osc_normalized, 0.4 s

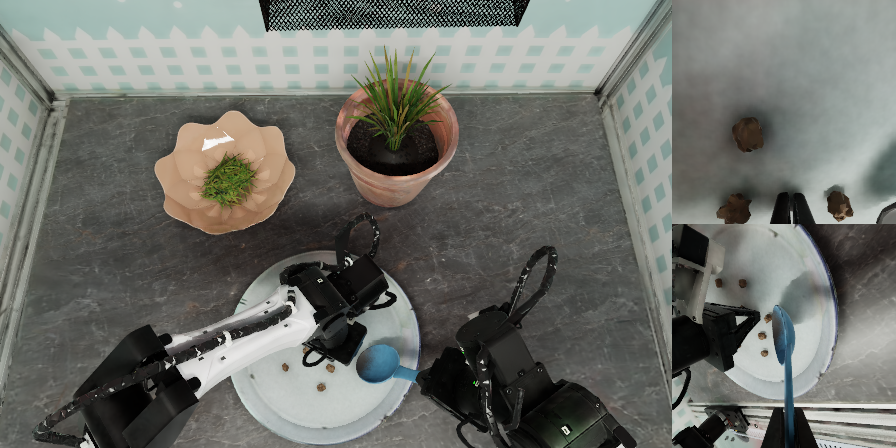R 159 -153 154, 25 46 -85, -43 -74 -52, 4. L 232 -25 20, -6 -10 -99, -50 -86 12, 0. Camera 58 -34 916, 40 1 -91, 0 -100 -1

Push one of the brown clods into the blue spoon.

[0.001, 0.002, 0.001, 0.000, 0.000, 0.000, 1.00, -0.005, -0.003, -0.002, -0.004, -0.003, -0.003, 1.00]
